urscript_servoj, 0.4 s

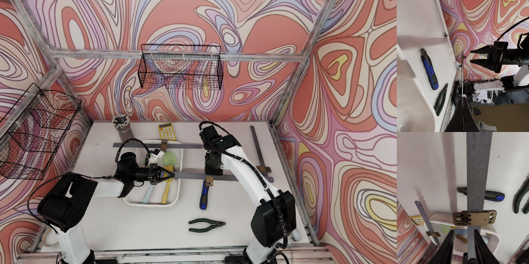R joints 25 98 91 -70 1 117, 329 -158 184, 21 7 -98, -98 6 -20, 32. L joints -21 110 46 51 69 -67, 319 9 154, -1 -100 -8, -18 -8 98, 2. Camera -77 -74 910, 64 -4 -76, -3 -100 3
servoj([0.4283, 1.7077, 1.5877, -1.2282, 0.0206, 2.0498]) # right
rq_move(166) # right
servoj([-0.3722, 1.9272, 0.8093, 0.8843, 1.1959, -1.1652]) # left
rq_move(251) # left

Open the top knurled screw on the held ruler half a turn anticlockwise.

servoj([0.4196, 1.7294, 1.5388, -1.1814, 0.0082, 2.0436]) # right
rq_move(168) # right
rq_move(255) # left
